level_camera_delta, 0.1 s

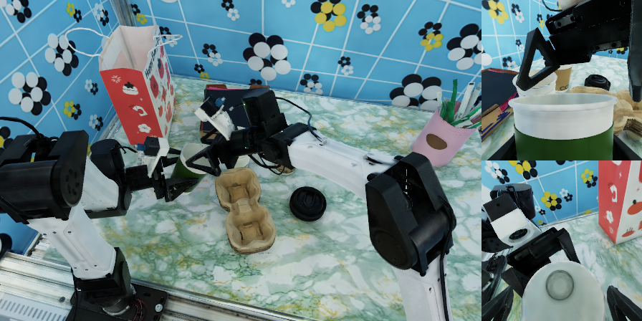R -99 562 453, -91 40 11, 23 29 93, 94. L -129 613 443, 95 8 30, 30 -2 -95, 79. Camera 728, -1 80 60, 100 1 0

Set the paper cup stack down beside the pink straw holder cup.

R499518499498501498501 L500500500500500500498
